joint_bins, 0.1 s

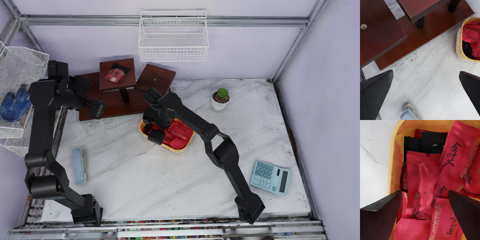R joints 44 131 121 -71 -4 -24, 341 37 89, 7 16 -99, 92 -38 0, 60. L joints 5 94 102 -75 13 27, 364 298 251, 40 -18 -90, -42 -91 0, 86. Camera -101 -14 967, 48 -3 -87, -3 -100 2

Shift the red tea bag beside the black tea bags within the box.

128 131 126 132 124 136 180 128 128 128 128 128 128 255
